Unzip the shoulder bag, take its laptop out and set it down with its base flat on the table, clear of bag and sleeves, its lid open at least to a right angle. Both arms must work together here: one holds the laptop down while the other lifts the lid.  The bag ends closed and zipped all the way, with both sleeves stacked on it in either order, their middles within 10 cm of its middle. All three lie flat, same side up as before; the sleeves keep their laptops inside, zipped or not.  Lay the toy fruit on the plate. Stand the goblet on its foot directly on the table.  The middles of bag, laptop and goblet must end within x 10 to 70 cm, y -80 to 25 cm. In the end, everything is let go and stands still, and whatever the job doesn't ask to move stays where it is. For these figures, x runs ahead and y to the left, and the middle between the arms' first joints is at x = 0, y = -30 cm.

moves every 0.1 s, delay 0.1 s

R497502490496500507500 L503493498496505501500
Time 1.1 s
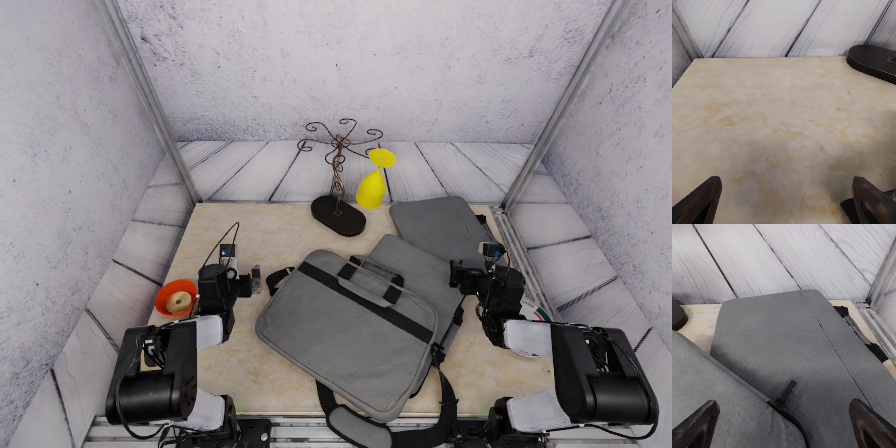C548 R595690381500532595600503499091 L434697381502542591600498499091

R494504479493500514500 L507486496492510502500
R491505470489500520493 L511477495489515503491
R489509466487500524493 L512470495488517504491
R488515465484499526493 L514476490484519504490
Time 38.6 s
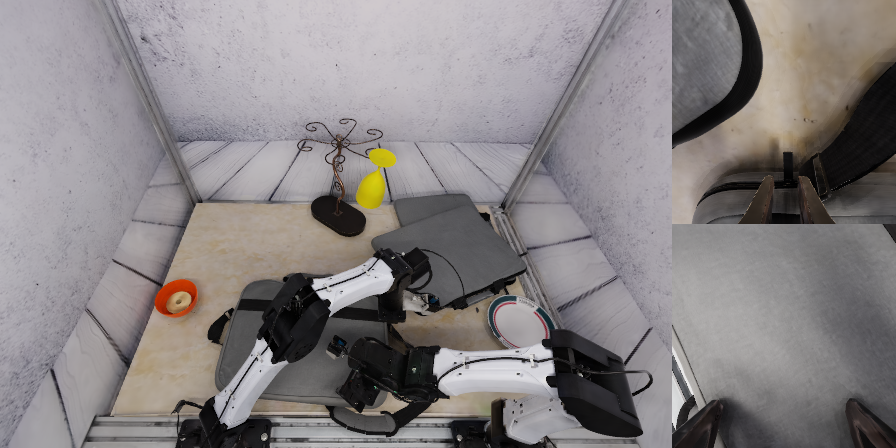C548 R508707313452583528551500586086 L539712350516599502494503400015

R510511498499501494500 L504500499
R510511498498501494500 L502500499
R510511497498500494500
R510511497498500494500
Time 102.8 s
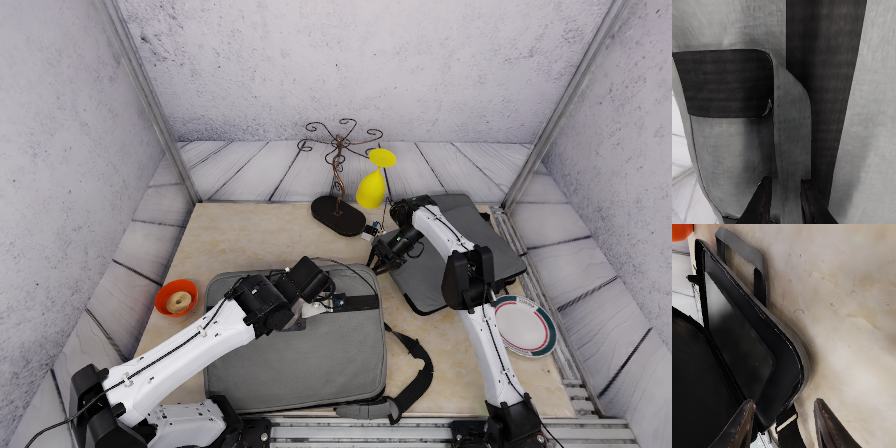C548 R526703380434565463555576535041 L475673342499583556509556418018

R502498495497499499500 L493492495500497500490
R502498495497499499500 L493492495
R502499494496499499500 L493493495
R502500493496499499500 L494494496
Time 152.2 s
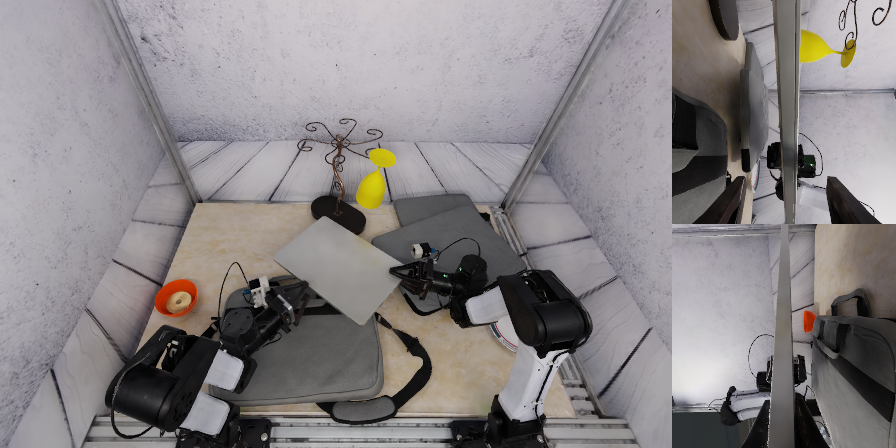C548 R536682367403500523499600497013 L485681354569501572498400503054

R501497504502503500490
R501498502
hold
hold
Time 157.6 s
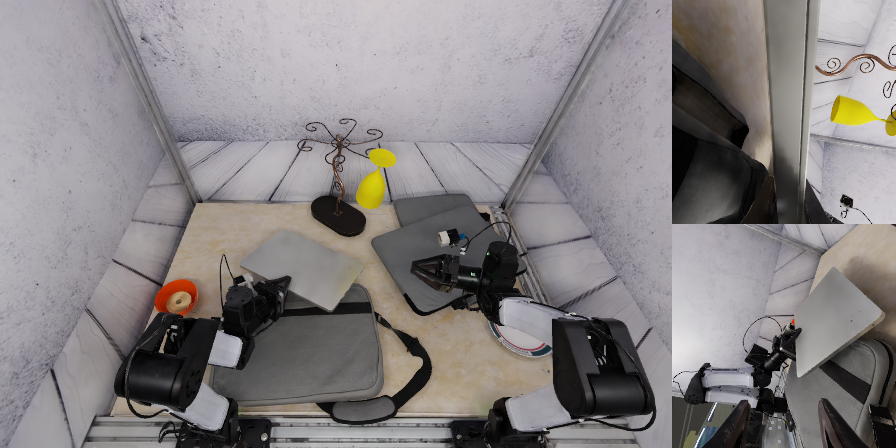C548 R547669362404508527517593531047 L469695370547525585508403524013

R497541491491501484506 L481445510519499492490
R497543491491501483506 L482448511518499493490
R498544491490501484500 L488448511519501494490
R497544490491501483500 L486449518518501495490
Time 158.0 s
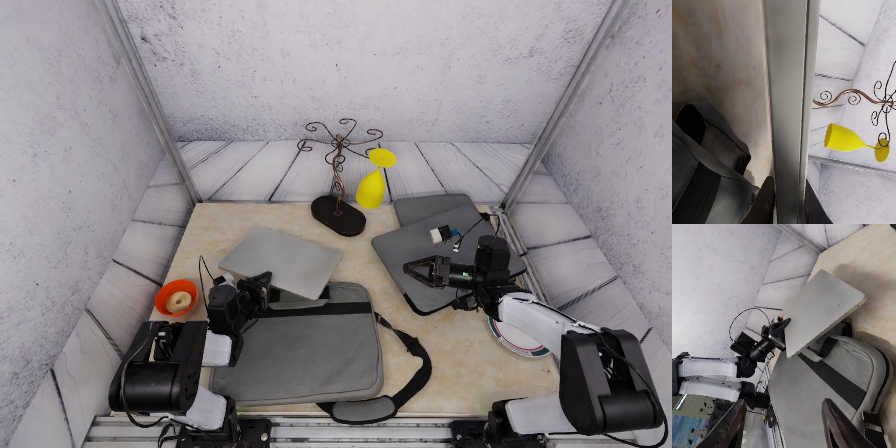C548 R542668361405515526526586544052 L456694373535526590505404526013

R496545490492500481500 L485448524517500496490
R499544491490501483500 L491447525518502495490
R496544492492500482500 L491451531516501496490
R494548491493499480500 L491458536514500497490
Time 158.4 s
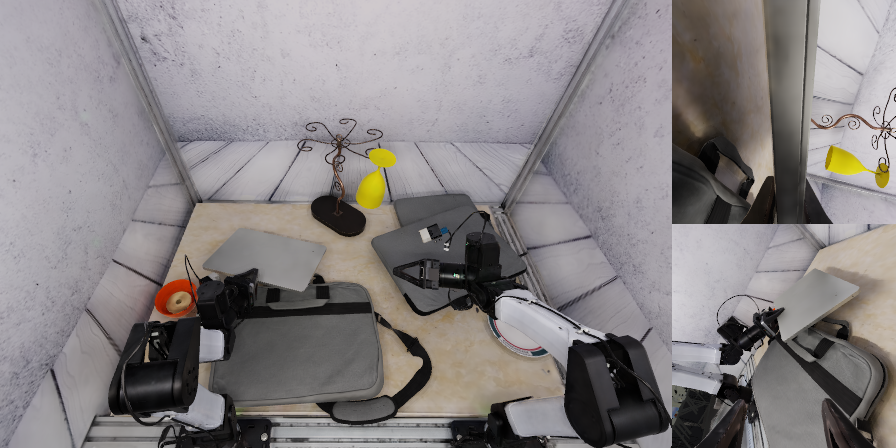C548 R537667359406523525533576555052 L446695377527529592504404529013

R496548492491499482500 L495459532513501497490
R492550494492497482500 L492461536512499498490
R489554496493496481500 L489463540512497498490
R491555496490496483500 L493460539513499497490
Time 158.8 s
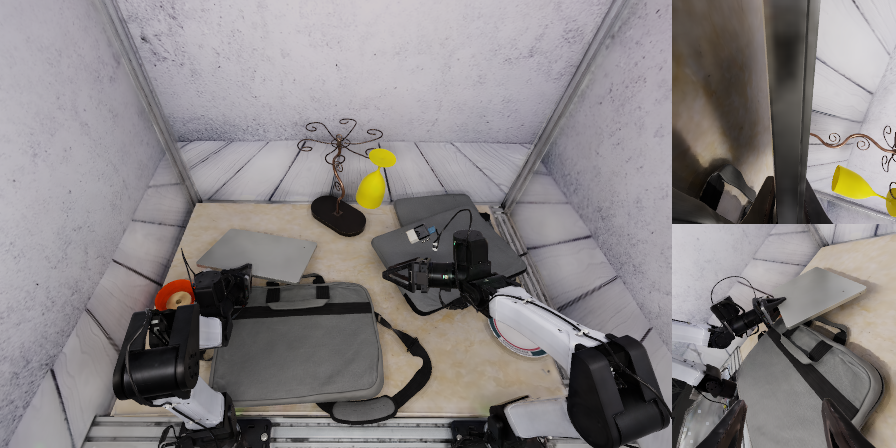C548 R529667358407529523537563568052 L440698384520536591504407536013

R489559496491495481505 L490462542513497498490
R487562498493495480505 L488462544512496498490
R491560497491496481500 L492460541514497498490
R489561497493495480500 L489461544513496498490
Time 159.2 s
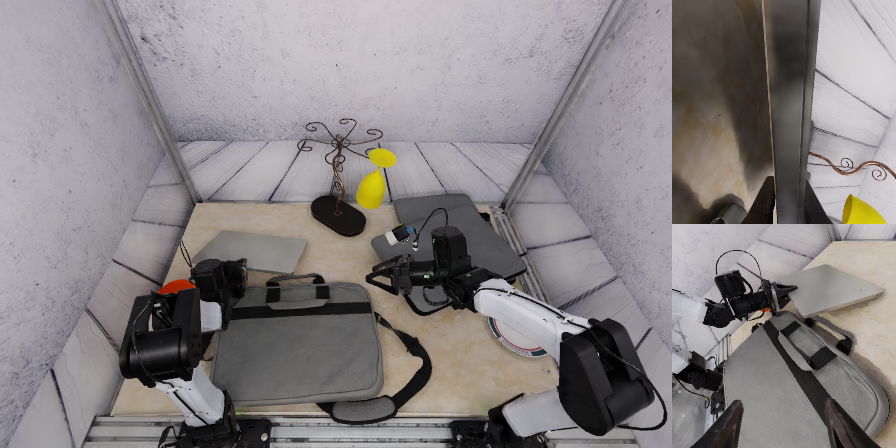C548 R520669358408534519535553577056 L434702391512542590504409542013

R488563498494494478500 L486467545511494497490
R492561498493495479500 L491468541511496497490
R489564497494494478500 L495469531511497497490
R489567497496493476500 L500469519512499497490
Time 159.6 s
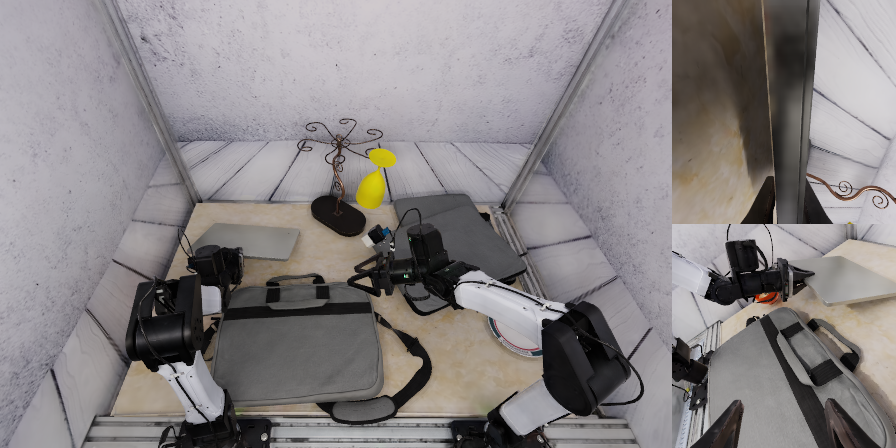C548 R510671358409539515531539587056 L429701400506543590503410543013

R482569497498491474500 L504470515512501497490
R480572496500490472500 L504470515512501497490
R482574496500490471500 L504470515512501497490
R484575497501490470500 L504470515512501497490
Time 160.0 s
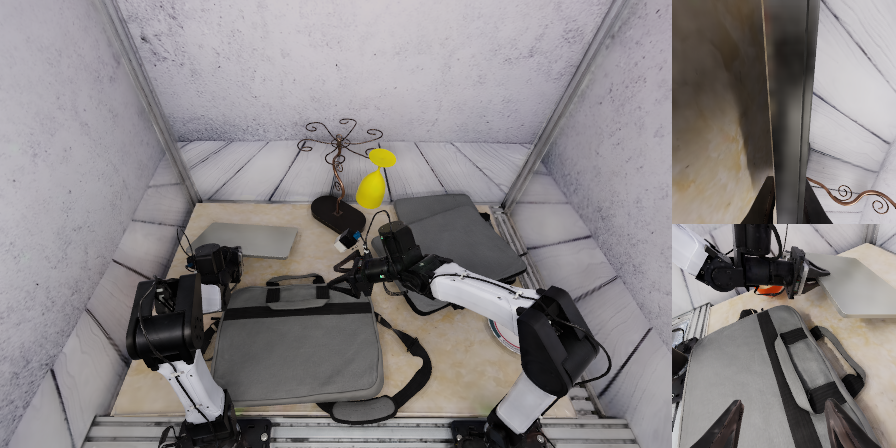C548 R497674359411545512524523594056 L429701400506543590502410543013

R499573498496494473500 L504470515512501497490
R515570497491498475500 L505471514511501497490
R527568497487502478500 L505471513511502497490
R517567497489500477500 L505472511511502498490
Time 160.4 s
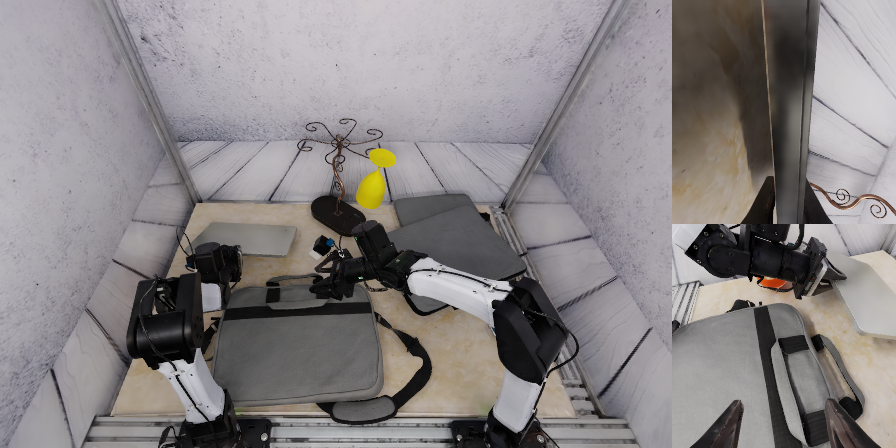C548 R488676359415551511518509598056 L428700401504543590500410543013

R507568497492497475500 L504476509510502499490
R501570496494495474500 L505479506509503500490
R510571494491497475500 L504482505508503500490
R522571494487500477500 L503484504507502501490
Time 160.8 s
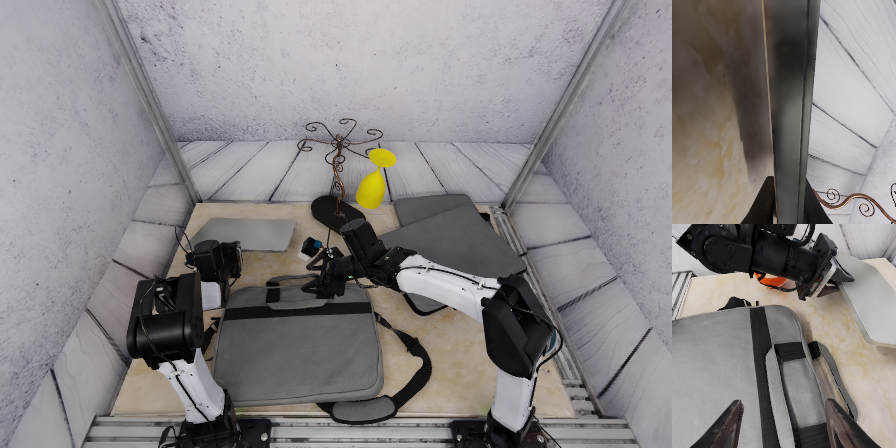C548 R481677360417554511513500599056 L428698403505539592499408539013

R530569496485502478500 L502487503505501501490
R530566497485503479500 L500490502504500501490
R528565497485502480500 L500491502504500501490
R523566497487501479500 L500491502504500501490
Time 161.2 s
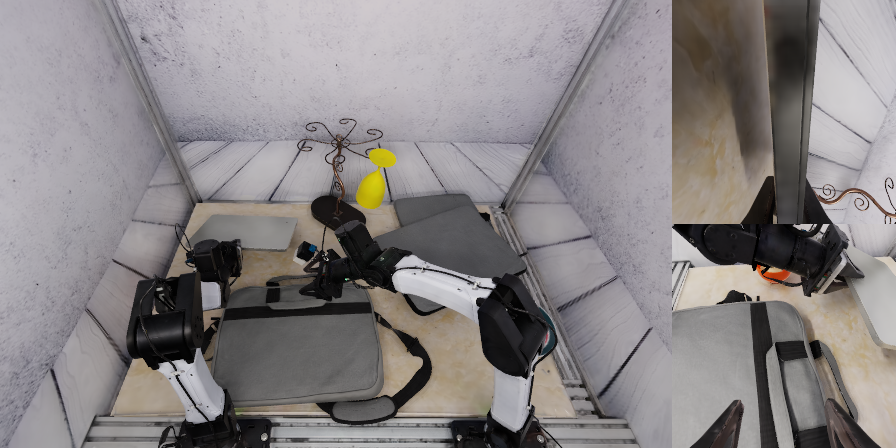C548 R481679359418556511512498599056 L429696403507537593499407538013

R516563494488499479500 L500491502504500501490
R511551493491498481500 L500491502504500501490
R509537493494498484500 L500492502503500501490
R508532491494497485500 L500492502503500501490
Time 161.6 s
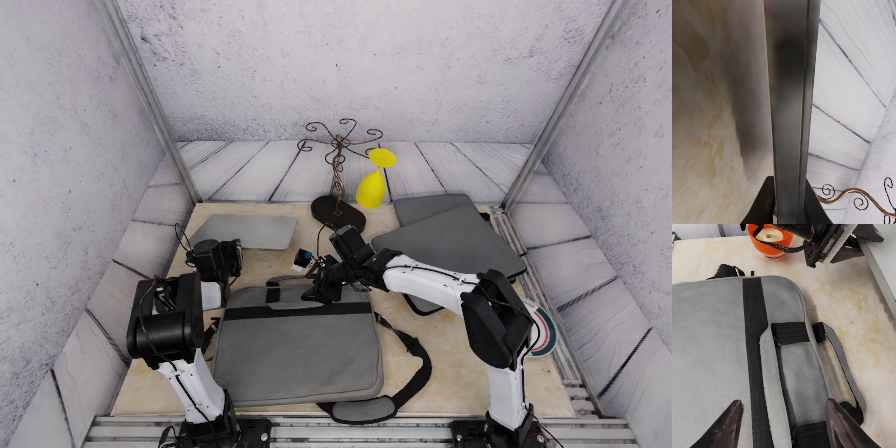C548 R481688361423564510511498599056 L429696403507537593499407537013

R508535488494497485500 L500492502503500501490
R508539487493497485500 L499492502503500501490
R509541486492497484500 L499493502503500501490
R511539487491498485500 L499493502503500501490
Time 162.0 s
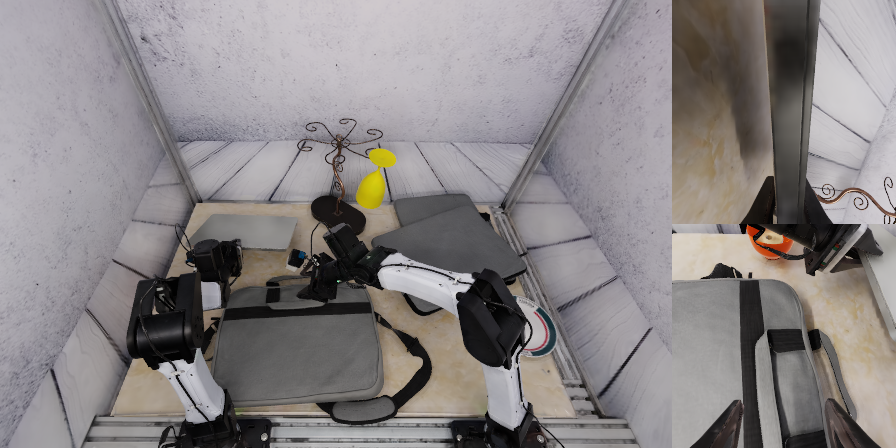C548 R478687362425565511508493599056 L429696403507537593499407537013

R514536488491499486500 L499493502503500501490
R517535487490499487500 L499493502503500501490
R517534488489500487500 L499493502503500501490
R517534487489500488500 L499493502503500501490
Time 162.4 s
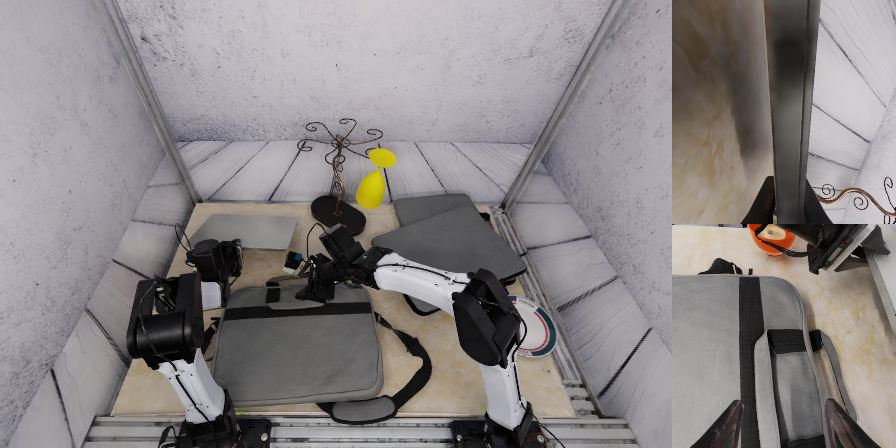C548 R477688362426566511507491599056 L429696403507537593499407537013

R517534488489500488500 L499493502503500501490
R516532488490500488500 L499494502
R515526489491500490500 L499494502
R513517491493500492500 L499495502
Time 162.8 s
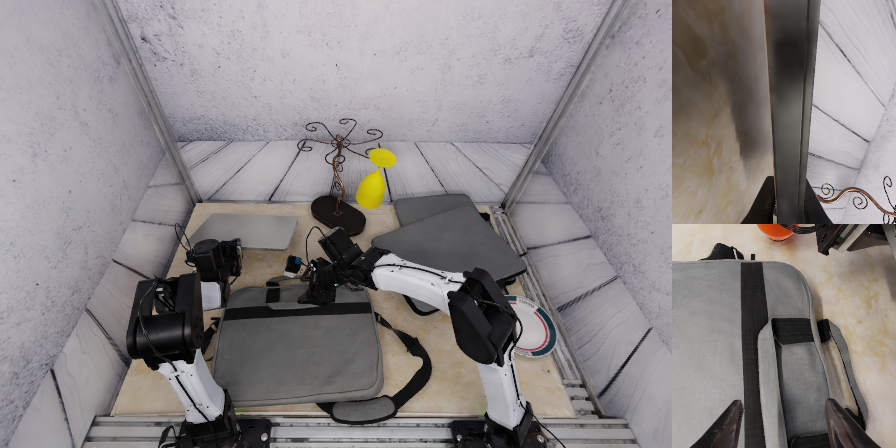C548 R479694360430571507506496600056 L429696403507537593499407537013

R509509494496500495500 L499495502
R506505496497500497500 L500494502
R503502498 L500494502
L500494502
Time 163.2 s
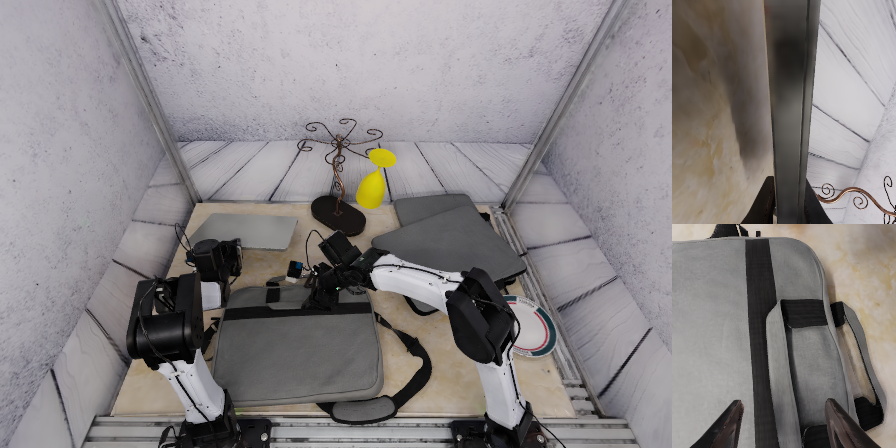C548 R481696358433574504505500600056 L429696403507537593499407537013

L499495502
L499495502
R499498501 L500494502
R499498501 L500495502
R499498501 L499494502
R499498501 L499494502
R499498500 L500494502
R499498500 L500494502
R499499500 L500495501
R493507501 L499494502
R486515501501498501500 L500495502
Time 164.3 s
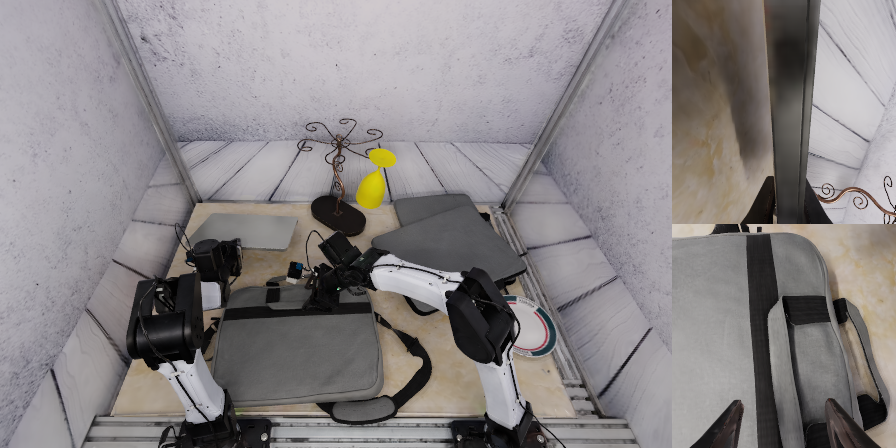C548 R481697358434575503505500600056 L429696403507537593499407537013

R484522501 L500495502
R484524500 L500494502
R486520498 L499495502
R487516498 L499495501
